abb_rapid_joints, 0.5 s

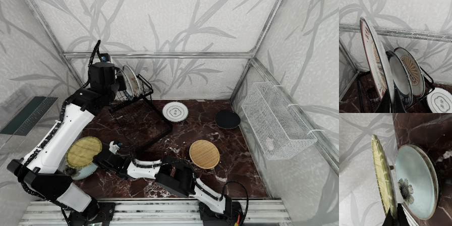R joints 72 136 98 17 4 93, 221 324 107, 36 86 -36, -16 -33 -93, 4. L joints -24 97 112 -35 -32 -12, 473 185 425, 94 15 -29, 16 -99 2, 5. Camera -49 -60 795, 64 0 -77, 0 -100 0
T_ROB_R: MoveAbsJ [71.5,136.1,98.0,16.7,4.2,92.6], vmax, fine, tool0;
T_ROB_R: g_MoveTo 4.4;
T_ROB_L: MoveAbsJ [-23.9,97.2,111.7,-34.6,-31.5,-12.1], vmax, fine, tool0;
T_ROB_L: g_MoveTo 5.0;

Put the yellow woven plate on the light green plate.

T_ROB_R: MoveAbsJ [72.2,142.3,105.4,12.8,1.0,90.7], vmax, fine, tool0;
T_ROB_R: g_MoveTo 0.0;
T_ROB_L: MoveAbsJ [-23.2,101.3,110.0,-26.5,-32.8,-14.2], vmax, fine, tool0;
T_ROB_L: g_MoveTo 0.0;
